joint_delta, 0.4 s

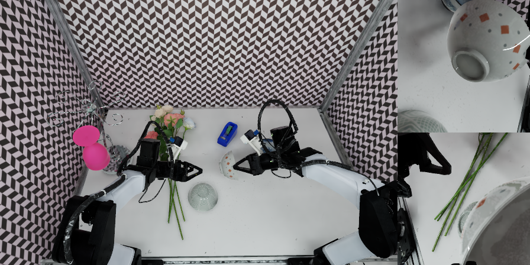R joints 20 88 56 -17 -53 7, 296 -50 168, 9 88 -47, 58 -43 -69, 2. L joints -12 83 43 -5 55 -11, 296 100 148, 21 -88 -42, -53 -46 71, 65. Camera -111 82 873, 62 0 -78, -1 -100 -1

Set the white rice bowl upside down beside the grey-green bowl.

R509452404823379673498 L546476400865647309501
